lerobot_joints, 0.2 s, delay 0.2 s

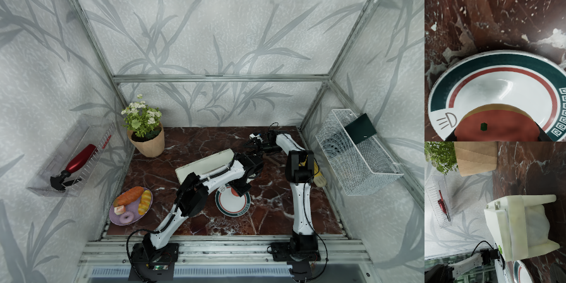R joints 1 147 123 -74 -79 -9, 472 -133 104, -4 98 -20, -1 -20 -98, 92. L joints -55 136 123 -77 -1 -2, 259 -71 61, -1 2 -100, -81 -59 0, 53. Camera -108 53 898, 63 0 -77, -1 -100 0
{"right_j1.pos": 0.8, "right_j2.pos": 147.2, "right_j3.pos": 122.6, "right_j4.pos": -74.4, "right_j5.pos": -78.6, "right_j6.pos": -8.5, "right_grip.pos": 99, "left_j1.pos": -55.2, "left_j2.pos": 136.0, "left_j3.pos": 122.9, "left_j4.pos": -77.1, "left_j5.pos": -1.1, "left_j6.pos": -1.8, "left_grip.pos": 57}

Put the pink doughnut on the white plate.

{"right_j1.pos": 0.8, "right_j2.pos": 147.2, "right_j3.pos": 122.6, "right_j4.pos": -74.4, "right_j5.pos": -78.6, "right_j6.pos": -8.5, "right_grip.pos": 100, "left_j1.pos": -55.9, "left_j2.pos": 135.7, "left_j3.pos": 116.4, "left_j4.pos": -70.9, "left_j5.pos": -1.0, "left_j6.pos": -2.4, "left_grip.pos": 52}
